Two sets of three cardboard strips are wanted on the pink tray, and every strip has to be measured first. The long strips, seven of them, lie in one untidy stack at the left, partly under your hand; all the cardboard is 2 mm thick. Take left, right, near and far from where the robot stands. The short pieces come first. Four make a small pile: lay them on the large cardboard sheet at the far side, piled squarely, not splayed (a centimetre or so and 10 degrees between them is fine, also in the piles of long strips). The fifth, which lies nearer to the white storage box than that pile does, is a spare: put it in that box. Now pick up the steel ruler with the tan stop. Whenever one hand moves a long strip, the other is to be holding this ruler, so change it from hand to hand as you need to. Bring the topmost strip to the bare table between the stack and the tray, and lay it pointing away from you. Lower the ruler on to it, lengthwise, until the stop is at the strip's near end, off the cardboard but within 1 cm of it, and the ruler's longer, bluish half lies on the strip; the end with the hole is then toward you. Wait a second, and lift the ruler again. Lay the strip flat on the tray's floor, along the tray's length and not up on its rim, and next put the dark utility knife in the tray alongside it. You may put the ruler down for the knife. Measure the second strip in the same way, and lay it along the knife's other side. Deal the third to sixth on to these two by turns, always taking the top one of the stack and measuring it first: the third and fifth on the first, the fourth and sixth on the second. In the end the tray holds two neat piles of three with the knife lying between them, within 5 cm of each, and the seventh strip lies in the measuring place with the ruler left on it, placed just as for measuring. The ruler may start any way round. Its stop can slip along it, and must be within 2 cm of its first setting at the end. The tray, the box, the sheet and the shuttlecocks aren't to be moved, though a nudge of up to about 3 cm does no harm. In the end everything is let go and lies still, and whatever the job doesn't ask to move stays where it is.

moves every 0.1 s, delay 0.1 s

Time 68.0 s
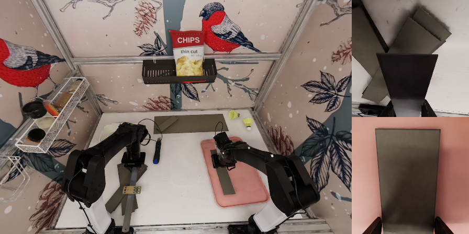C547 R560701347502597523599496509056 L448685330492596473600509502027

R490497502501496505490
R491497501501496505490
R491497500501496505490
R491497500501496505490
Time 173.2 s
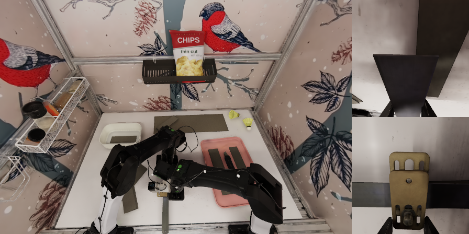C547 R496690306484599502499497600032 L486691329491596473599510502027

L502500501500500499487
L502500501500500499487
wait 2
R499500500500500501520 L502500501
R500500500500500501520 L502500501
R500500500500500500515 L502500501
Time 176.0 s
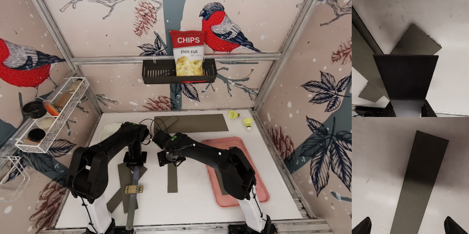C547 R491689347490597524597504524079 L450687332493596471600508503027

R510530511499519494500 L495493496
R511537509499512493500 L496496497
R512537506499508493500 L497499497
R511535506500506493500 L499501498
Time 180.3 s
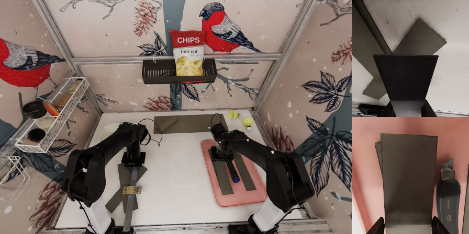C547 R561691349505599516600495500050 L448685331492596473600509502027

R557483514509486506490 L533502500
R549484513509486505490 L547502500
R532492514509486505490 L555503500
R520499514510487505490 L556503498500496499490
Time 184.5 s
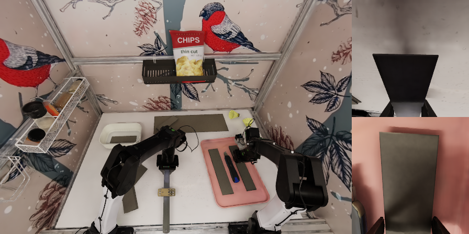C547 R588700353496597524599501512051 L487691330491596474600509502027

R501501497499500500510
R500501497
R500501497
R500502497
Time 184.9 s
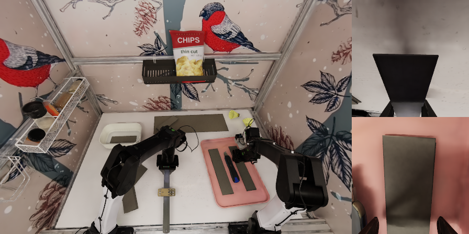C547 R588700354496597525599501512063 L487691330491596474600509502027

R500492497
R500483497
R491465493499496499500
R483451488499492499500
R462463471497479498500
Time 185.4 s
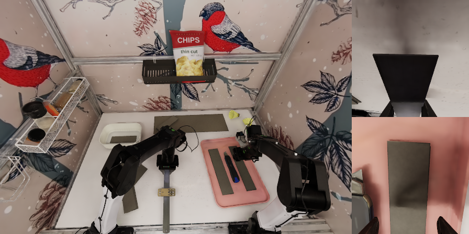C547 R587693354496596526599500513063 L487691330491596474600509502027

R443483457495467497500
R432504444492459496500
R430515439490457495500
R433515442492457495500
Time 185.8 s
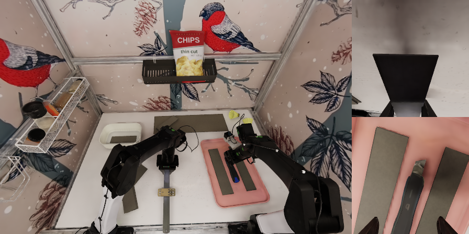C547 R569683344490596526590497544063 L487691330491596474600509502027

R434512446494458495500
R435511447495458495500
R436511448496459494500
R439511449496459494500
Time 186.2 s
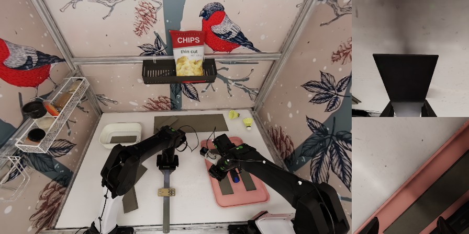C547 R544684328483597516558497581063 L487691330491596474600509502027

R441512450497460493500
R445512458497463493500
R447510465498466494500
R455509476499476495500
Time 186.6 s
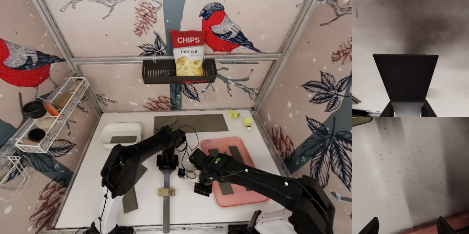C547 R520686311481598506513497599063 L487691330491596474600509502027

R461510482499483495500
R465511490499491495500
R466512495499496496500
R471512498499499496500
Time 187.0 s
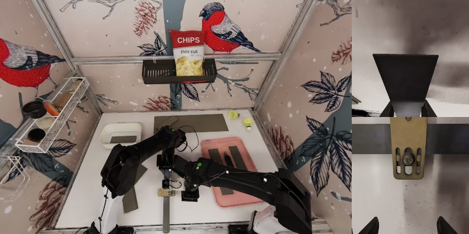C547 R506687307481598503498497600063 L487691330491596474600509502027

R476513498499501496500
R481512499499501496500
R485511499499501496500
R489510499499501496500
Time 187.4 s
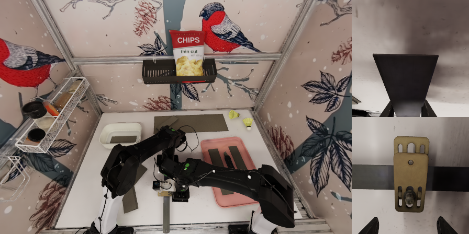C547 R499687307481598502497497600063 L487691330491596474600509502027

R492511498499501496500
R496511498499501495500
R500512497499501495500
R502512498499501495500
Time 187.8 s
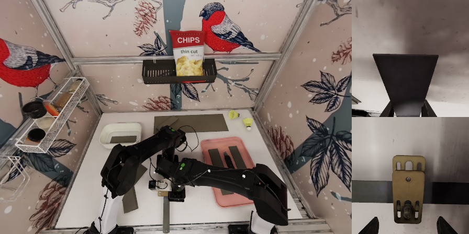C547 R495687307480598503498497600063 L487691330491596474600509502027

R503512498499501495500
R503512497499500495500
R503512497499500495500
R503510498499500496500
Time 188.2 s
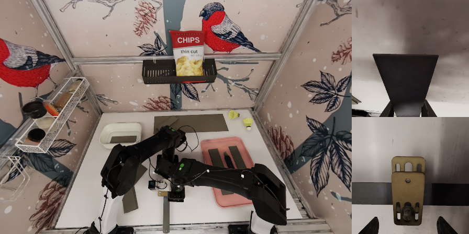C547 R496688307482598503498497600063 L487691330491596474600509502027

R503505499
R502502500
hold
hold
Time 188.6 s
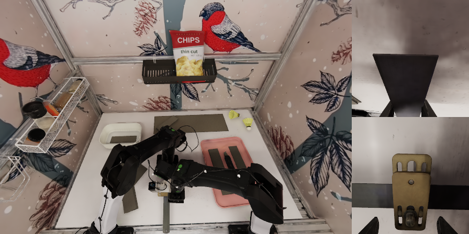C547 R496690306484599502498498600063 L487691330491596474600509502027

hold
R501500500500500500485
R501500500500500500485
R501500500500500500462
R501500500500500500470
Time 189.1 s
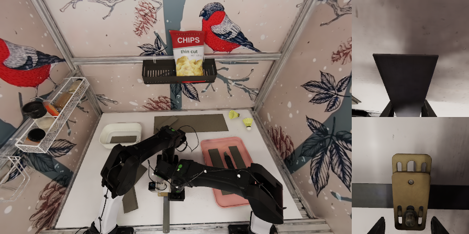C547 R496690306484599502498497600041 L487691330491596474600509502027

R501500500500500500484
R501500499500500500487
R501500499500500500487
R501500499500500500487
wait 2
L500500500500500500524
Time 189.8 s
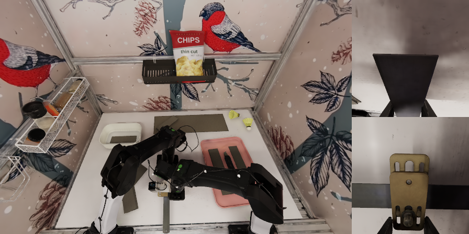C547 R496690306484599502498497600032 L487691330491596473600509502027

L500500500500500500524
L500500500500500500516
R498498501
R498498501
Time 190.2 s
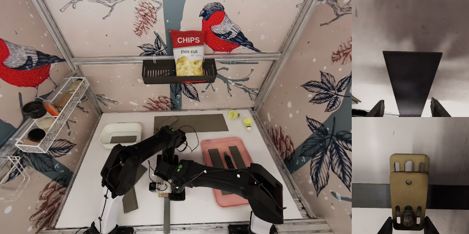C547 R497691306485599502498498600032 L487691329492596473600509502049

R498498501
R498498501 L500493502500500500505
R498498501 L500486504500500500505
R498498501 L499481505500500500506
R498498501 L498480504
R502498499 L478488499502497501506
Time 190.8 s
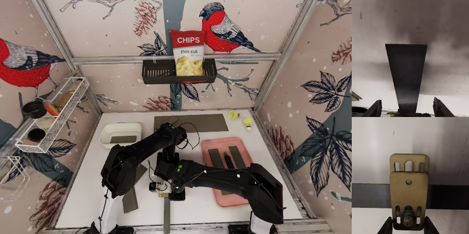C547 R497691306485599502498498600032 L489685331493597475600508502057

R505498497499500502490 L460494498505494501505
R516499490497500504490 L438501497509490501505
R525500485496500507490 L431499504517488498500
R531499480494500509490 L430502508522488497500
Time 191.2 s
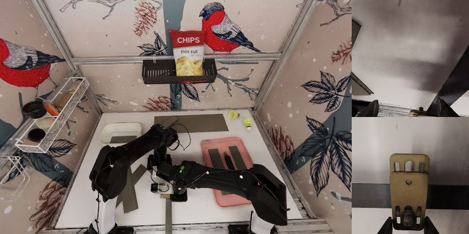C547 R500691304485599501498499600032 L475686327492596473599511510062

R531499480493500511490 L431506511523489497500
R527499482493500512490 L433510513524490498506
R526500482493500512490 L433511514523491499506
R517500486495499510490 L439510513522493499505
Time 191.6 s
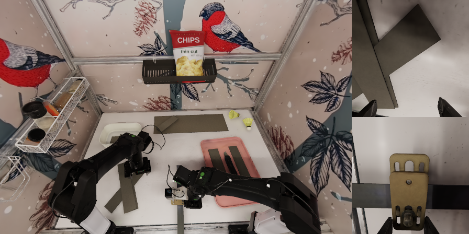C547 R513691297478597496500504600033 L451688325497599487596507527067

R509499490496498509490 L445509514521494500500
R501499495497498507490 L460512514517497501500
R498500498498498505490 L471516513514499501500
R497500499498498503490 L485520513511502501500
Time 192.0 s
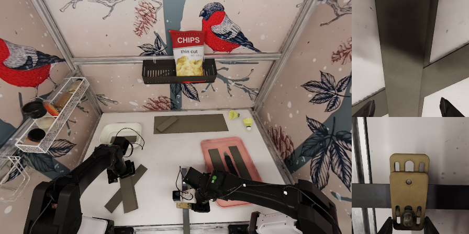C547 R518691294472596493500507600033 L435693325498600500593501538070

R497500499498498503490 L492522511509502501500
R497500499498499503490 L496517512508502501500
R498501499499499503490 L497514511507501501500
R498501500 L497511510506501501500
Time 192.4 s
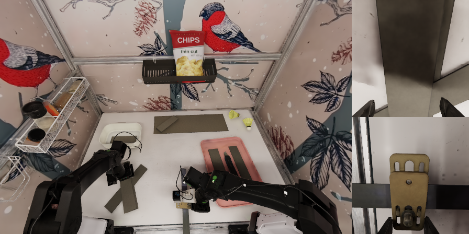C547 R517691294471595492499508600033 L432699326499600504593500537070

L496510507505500501500
L496510505504500501500
L496510504503500501500
L496508504503500501500
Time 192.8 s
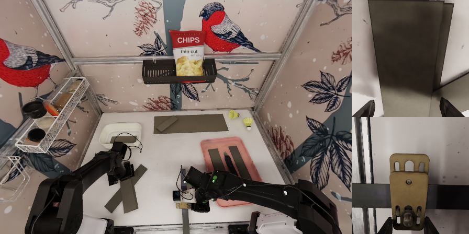C547 R517691294469595492498508600033 L433701327499600506593499536070

L496505504503500501500
L496504503503500501500
L496504502503500501500
L496504502503500501500
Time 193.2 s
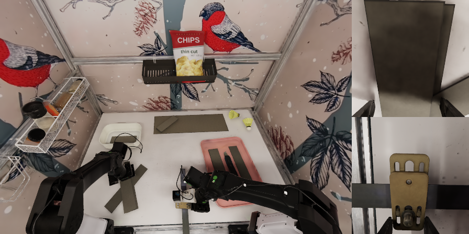C547 R516691294469595492498508600033 L433702327499600507593499536070

L496503502
L497502502
L497501502
L497501502
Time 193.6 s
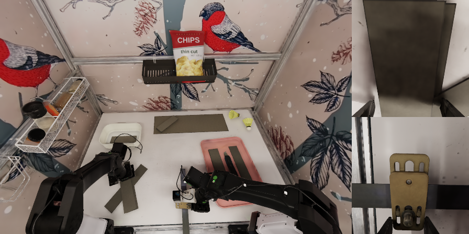C547 R517691294469595492498508600033 L432702327499600507593498535070

L497501502
L497501502
L497501502
L497501502
L497501502501499502473
L497500502501499502473
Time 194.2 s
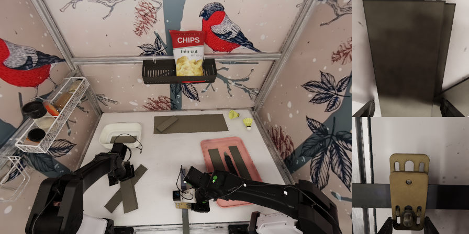C547 R517691294469595492498508600033 L433702328500600508594498535064

L495501500501499503486
L495501499500499502489
L496501499500499502489
L496501499500499502489
L496491499
L496482499
L510467504500501502490
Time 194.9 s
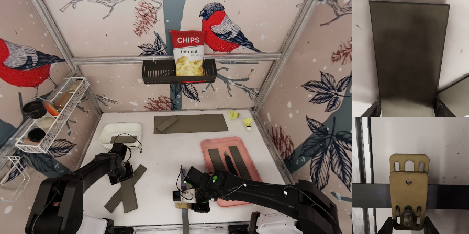C547 R517691294469595492498508600033 L432702328499600509594498535056

L527452510501504501490
L554458520502508499490
L573473521501510498490
L581490518498510499490
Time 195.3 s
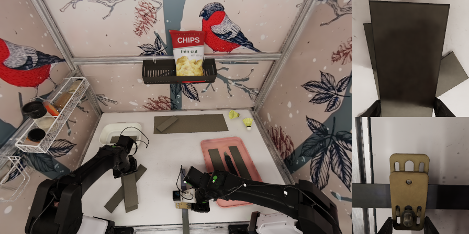C547 R517691294469595492498508600033 L442692333497599512596500528056

L581499517496508499490
L579497520498507499490
L577493522500507498490
L568493519500506498490
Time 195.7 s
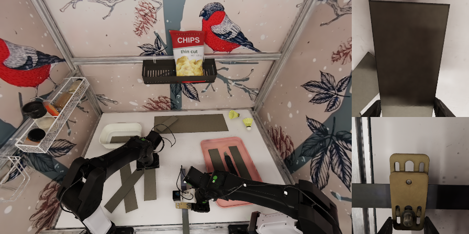C547 R517691294469595492498508600033 L471692341498599511599501512056

L560494514499506499490
L547497509498505500490
L539498506497505500490
L530503502497504500490
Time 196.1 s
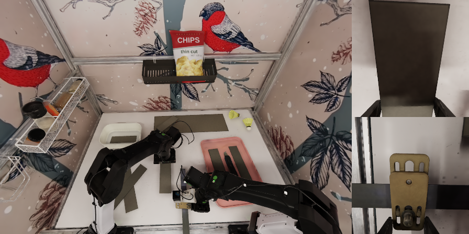C547 R517691294469595492498508600033 L488692347499599512600500504056

L525507501497502500490
L517513498
L513517498
L510514498
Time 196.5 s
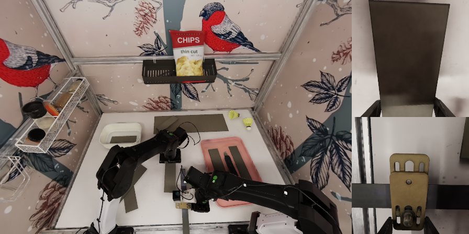C547 R517691294469595492498508600033 L492696348498599510600502501056

L508513497
L507512496
L507512496
L507512496
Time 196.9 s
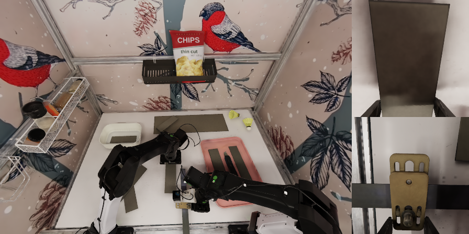C547 R517691294469595492498508600033 L492699348498599510600502502056

L507512495
L506509495
L507506495
L506504495
